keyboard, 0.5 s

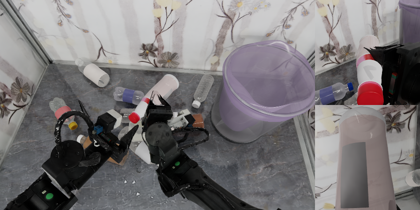R -16 528 318, -13 10 99, -27 95 -13, 41. L -85 498 222, 57 20 80, 80 8 -59, 47. Camera 751, -1 87 49, 100 1 0

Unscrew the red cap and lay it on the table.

R> d1 r2 x41 L> d8 f3 w12 x1
